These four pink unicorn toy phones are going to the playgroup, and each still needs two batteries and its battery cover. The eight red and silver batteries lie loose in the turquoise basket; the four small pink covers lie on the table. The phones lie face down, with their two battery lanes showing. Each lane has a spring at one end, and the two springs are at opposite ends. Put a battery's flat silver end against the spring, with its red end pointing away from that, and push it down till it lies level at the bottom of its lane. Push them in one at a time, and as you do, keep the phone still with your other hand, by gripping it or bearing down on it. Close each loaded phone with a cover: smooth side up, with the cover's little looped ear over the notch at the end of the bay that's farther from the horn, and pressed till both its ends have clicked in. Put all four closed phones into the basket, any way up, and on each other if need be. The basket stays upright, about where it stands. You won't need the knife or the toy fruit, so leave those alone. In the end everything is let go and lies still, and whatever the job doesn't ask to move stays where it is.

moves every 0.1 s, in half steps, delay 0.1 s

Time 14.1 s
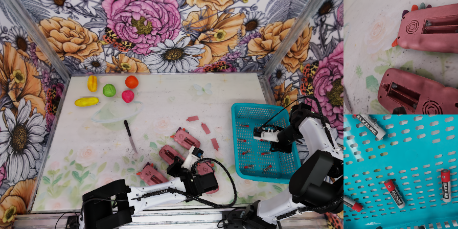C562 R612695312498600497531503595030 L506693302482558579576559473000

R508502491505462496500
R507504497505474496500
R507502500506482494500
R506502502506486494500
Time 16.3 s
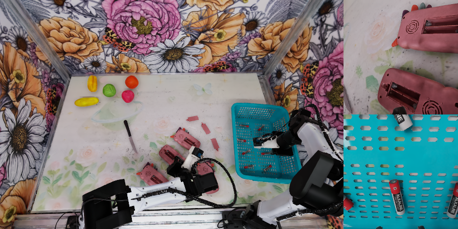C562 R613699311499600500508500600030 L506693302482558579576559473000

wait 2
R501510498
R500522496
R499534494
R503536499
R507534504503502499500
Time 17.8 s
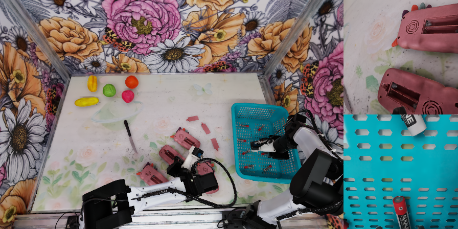C562 R613707310500600501508499600030 L506693302483558579576559473000

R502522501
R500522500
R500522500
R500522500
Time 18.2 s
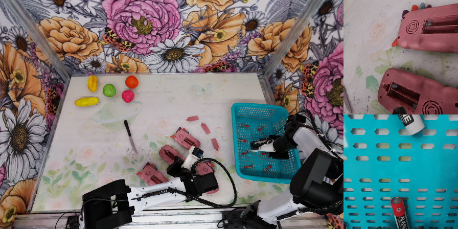C562 R613707310500600501508499600030 L506693302483558579576559473000

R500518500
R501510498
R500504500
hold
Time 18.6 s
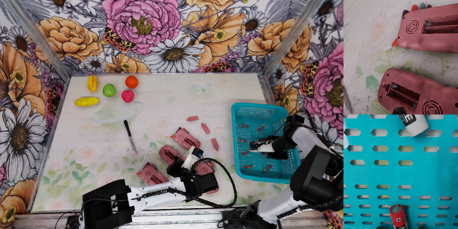C562 R613709310499600500508500600030 L506693302483558579576559473000

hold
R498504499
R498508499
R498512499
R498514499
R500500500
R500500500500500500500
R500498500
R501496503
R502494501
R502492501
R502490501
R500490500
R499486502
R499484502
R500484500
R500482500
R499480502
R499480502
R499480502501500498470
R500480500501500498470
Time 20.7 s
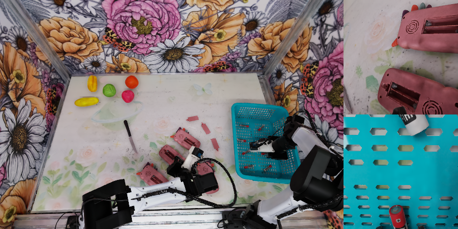C562 R613710310499600500508500600021 L506693302483558579576559473000

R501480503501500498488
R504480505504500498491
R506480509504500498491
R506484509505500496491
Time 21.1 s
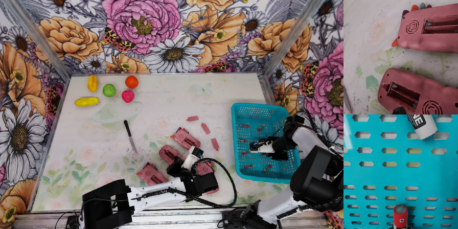C562 R613709309499600498508502600009 L506693302483558579576559473000

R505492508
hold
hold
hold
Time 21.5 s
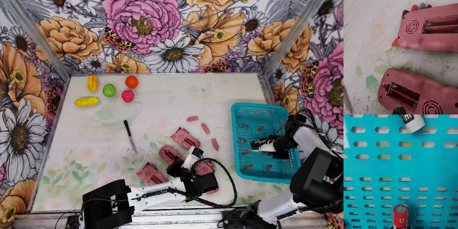C562 R613707310500600500508500600009 L506693302483558579576559473000

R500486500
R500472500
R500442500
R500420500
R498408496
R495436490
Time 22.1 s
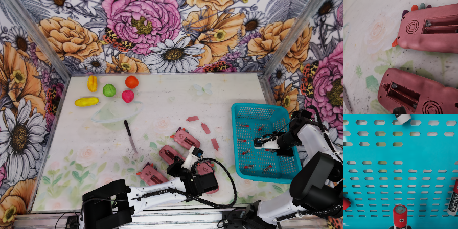C562 R615696312502600503508497600009 L506693302483558579576559473000

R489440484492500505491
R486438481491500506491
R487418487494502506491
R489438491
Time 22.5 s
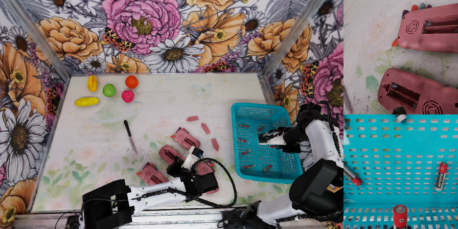C562 R614687311501600502508498600009 L506693302483558579576559473000

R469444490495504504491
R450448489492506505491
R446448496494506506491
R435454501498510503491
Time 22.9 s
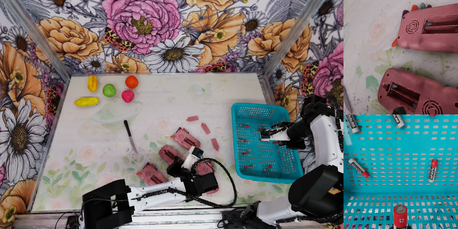C562 R611677312501600502509498600009 L506693302483558579576559473000

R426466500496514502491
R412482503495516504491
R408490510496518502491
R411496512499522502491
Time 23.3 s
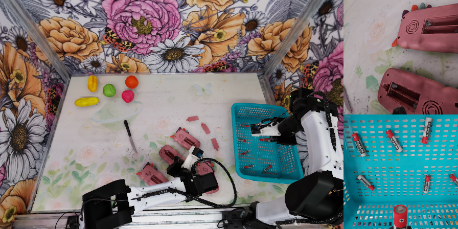C562 R599672313500600501511499599009 L506693302483558579576559473000

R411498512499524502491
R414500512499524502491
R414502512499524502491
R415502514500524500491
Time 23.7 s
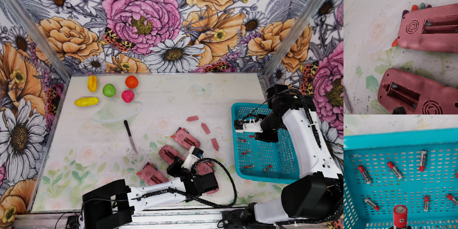C562 R582671316500600500518500598009 L506693302483558579576559473000

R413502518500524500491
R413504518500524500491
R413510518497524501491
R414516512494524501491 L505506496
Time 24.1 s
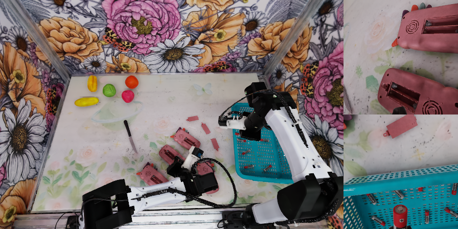C562 R568670317501600502524498597009 L506693302483558579576559473000

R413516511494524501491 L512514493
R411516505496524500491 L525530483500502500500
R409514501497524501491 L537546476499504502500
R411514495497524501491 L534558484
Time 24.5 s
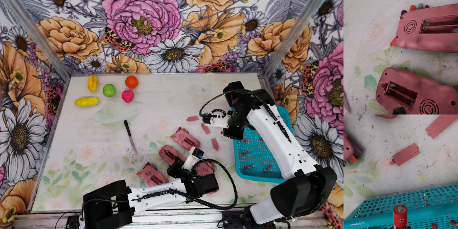C562 R555670318501600502530498595009 L507694301483558579577558473000

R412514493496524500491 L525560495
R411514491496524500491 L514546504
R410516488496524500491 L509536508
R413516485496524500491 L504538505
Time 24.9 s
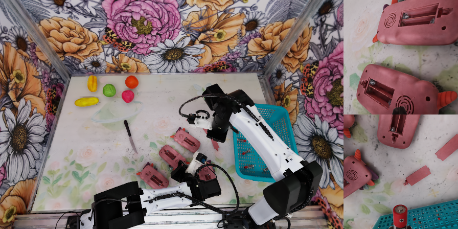C562 R541670315501600501537499593009 L510700299484559579576559472000

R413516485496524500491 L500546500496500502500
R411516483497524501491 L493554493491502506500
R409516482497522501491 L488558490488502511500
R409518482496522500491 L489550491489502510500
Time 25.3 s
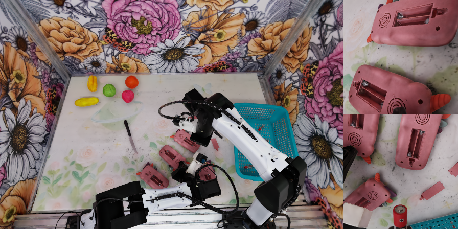C562 R527671312501600501543499590009 L511702299486559579577557471000

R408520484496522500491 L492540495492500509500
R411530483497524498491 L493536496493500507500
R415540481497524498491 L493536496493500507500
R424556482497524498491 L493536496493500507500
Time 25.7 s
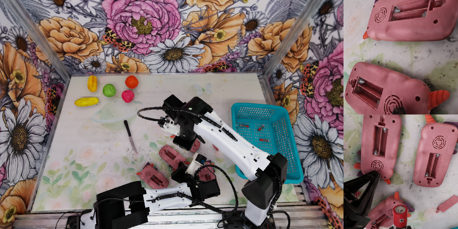C562 R513672309501600501550499587009 L511704299485560579577557471000

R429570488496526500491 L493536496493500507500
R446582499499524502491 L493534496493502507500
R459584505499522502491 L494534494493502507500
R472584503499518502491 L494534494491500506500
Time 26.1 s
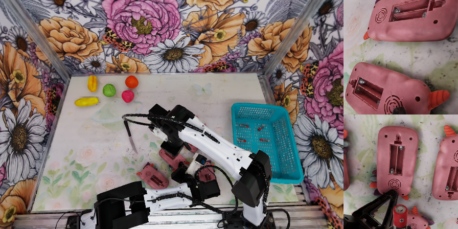C562 R504680306503600500559499581009 L511704299485559579576558471000

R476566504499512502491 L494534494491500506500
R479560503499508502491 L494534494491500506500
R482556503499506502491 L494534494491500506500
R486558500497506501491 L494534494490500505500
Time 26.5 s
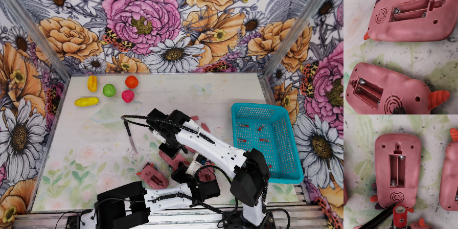C562 R503685306502600500563498578009 L511704299485559579576558471000

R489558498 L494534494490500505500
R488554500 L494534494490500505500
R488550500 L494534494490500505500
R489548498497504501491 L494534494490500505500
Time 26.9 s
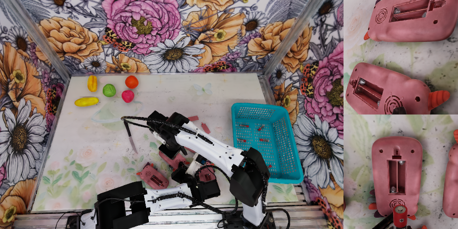C562 R503689306502600501564498577009 L511704299485559579576558471000

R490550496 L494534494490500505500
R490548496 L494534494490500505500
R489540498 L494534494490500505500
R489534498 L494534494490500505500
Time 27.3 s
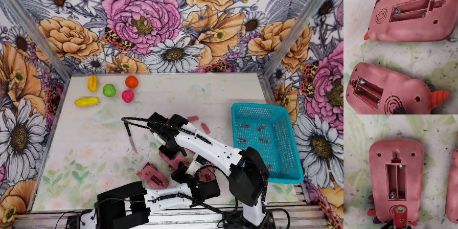C562 R502691307501600501565498576009 L511704299485559579576558471000

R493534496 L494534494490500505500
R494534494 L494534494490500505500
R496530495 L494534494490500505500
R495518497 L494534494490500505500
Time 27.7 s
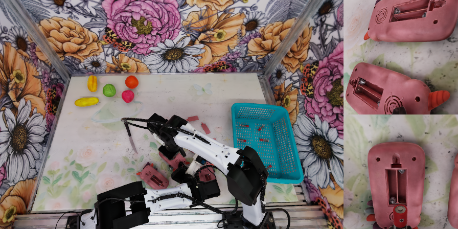C562 R502694306502600500565498576009 L511704299485559579576558471000

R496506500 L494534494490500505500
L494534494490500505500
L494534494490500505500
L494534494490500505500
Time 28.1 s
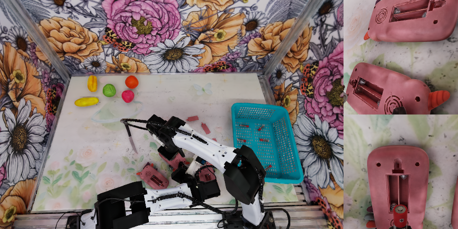C562 R501696306502600500565499576009 L511704299485559579576558471000

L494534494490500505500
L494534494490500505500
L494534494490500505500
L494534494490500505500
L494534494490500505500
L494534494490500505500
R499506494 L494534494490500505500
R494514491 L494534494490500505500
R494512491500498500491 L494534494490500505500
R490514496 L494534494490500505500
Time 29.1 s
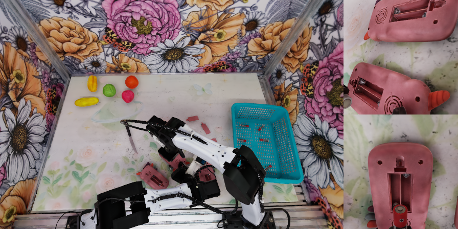C562 R502697305503600499565499576009 L511704299485559579576558471000

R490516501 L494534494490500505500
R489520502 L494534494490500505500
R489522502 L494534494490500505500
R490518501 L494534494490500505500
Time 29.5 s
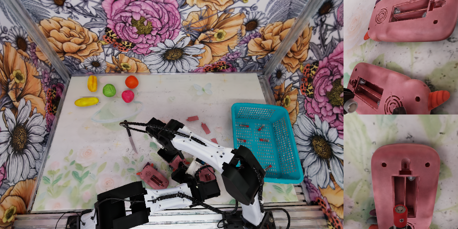C562 R501699305502600499565499576009 L511704299485559579576558471000

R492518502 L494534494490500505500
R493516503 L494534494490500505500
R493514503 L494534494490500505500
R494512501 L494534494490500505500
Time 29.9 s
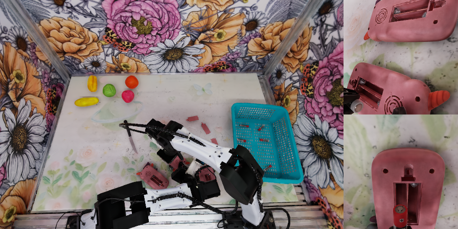C562 R500701305502600499565499576009 L511704299485559579576558471000

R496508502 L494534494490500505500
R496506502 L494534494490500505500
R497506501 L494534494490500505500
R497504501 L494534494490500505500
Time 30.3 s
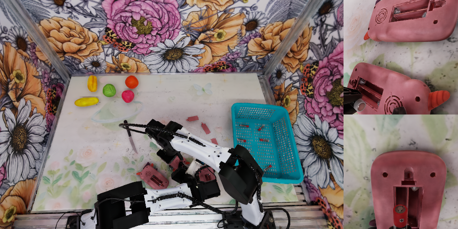C562 R500702305502600500565499576009 L511704299485559579576558471000

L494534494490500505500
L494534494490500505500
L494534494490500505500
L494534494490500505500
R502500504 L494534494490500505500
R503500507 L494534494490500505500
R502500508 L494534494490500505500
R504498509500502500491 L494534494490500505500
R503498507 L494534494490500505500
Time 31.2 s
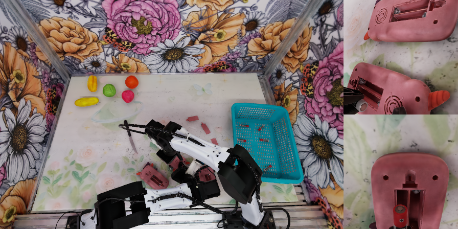C562 R500702305502600499565499576009 L511704299485559579576558471000

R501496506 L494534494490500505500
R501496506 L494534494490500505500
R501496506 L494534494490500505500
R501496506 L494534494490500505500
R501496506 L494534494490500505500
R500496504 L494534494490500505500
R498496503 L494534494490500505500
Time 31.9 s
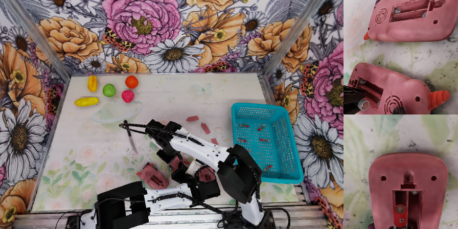C562 R500703305502600499565499576009 L511704299485559579576558471000

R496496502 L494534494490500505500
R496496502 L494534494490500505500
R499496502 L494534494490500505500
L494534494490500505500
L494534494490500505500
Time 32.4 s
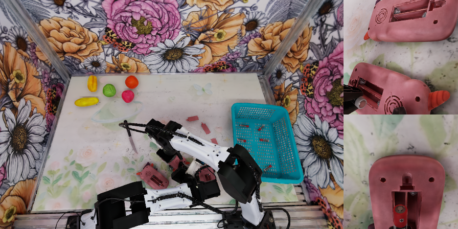C562 R500702305502600500565499576009 L511704299485559579576558471000

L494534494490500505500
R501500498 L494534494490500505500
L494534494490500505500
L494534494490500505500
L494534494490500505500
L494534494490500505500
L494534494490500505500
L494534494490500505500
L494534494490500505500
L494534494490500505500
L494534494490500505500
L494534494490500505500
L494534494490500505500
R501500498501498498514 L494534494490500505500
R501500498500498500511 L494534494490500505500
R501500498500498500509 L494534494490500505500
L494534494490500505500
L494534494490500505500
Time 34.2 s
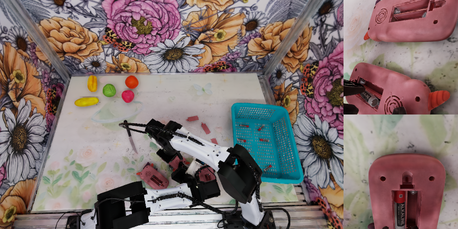C562 R500702305502600499565499576020 L511704299485559579576558471000

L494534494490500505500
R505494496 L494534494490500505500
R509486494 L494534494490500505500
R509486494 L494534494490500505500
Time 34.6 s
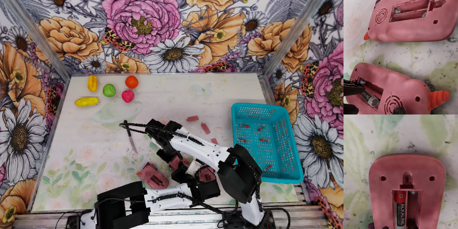C562 R500702305502600499565499576020 L511704299485559579576558471000

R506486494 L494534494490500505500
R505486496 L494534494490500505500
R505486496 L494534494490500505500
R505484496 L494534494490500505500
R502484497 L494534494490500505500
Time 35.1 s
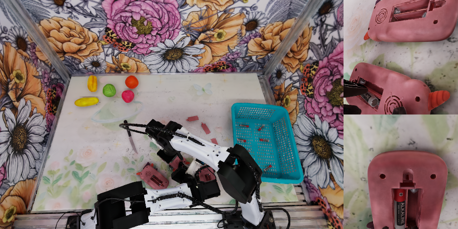C562 R501703305503600499565499576020 L511704299485559579576558471000

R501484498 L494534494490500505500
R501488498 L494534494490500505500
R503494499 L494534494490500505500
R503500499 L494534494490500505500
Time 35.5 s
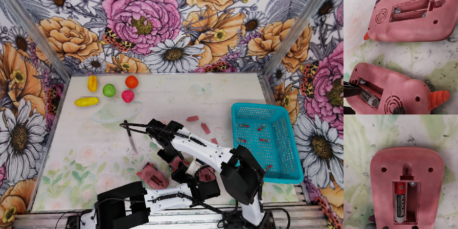C562 R501700305502600500565499576020 L511704299485559579576558471000

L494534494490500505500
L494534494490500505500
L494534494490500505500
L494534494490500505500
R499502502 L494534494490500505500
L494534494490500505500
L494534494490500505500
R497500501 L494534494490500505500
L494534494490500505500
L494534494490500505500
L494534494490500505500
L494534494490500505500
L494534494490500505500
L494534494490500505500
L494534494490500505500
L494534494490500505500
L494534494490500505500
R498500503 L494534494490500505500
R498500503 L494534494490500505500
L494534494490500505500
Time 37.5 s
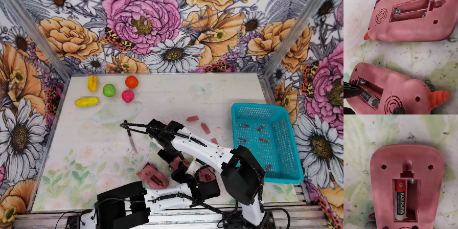C562 R501700304502600499565499576020 L511704299485559579576558471000

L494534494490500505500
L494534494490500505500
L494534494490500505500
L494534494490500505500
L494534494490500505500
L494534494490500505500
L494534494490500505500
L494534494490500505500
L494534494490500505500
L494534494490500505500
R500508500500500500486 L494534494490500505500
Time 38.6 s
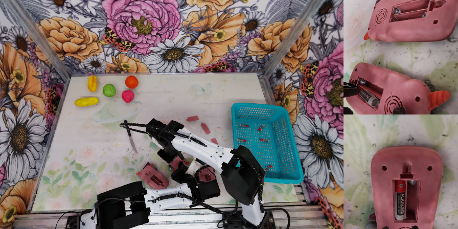C562 R501700305502600500565499576020 L511704299485559579576558471000

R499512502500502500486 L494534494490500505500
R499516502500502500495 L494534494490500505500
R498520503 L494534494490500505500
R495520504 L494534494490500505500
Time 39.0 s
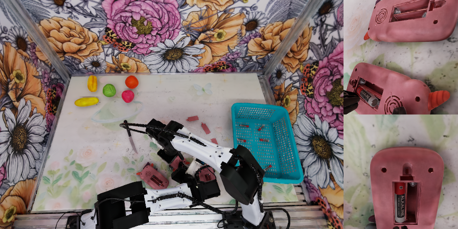C562 R501701305502600499565499576003 L511704299485559579576558471000

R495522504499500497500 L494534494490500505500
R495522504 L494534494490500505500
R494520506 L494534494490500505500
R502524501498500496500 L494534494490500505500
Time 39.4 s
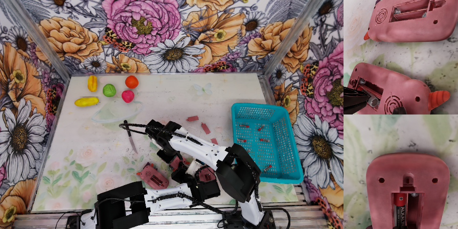C562 R500704305504600498565499576003 L511704299485559579576559471000

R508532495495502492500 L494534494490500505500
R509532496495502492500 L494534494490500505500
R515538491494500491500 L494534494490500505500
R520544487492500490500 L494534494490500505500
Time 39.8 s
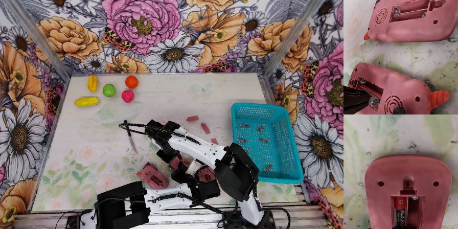C562 R500704305504600498565499576003 L511704299485559579576559471000

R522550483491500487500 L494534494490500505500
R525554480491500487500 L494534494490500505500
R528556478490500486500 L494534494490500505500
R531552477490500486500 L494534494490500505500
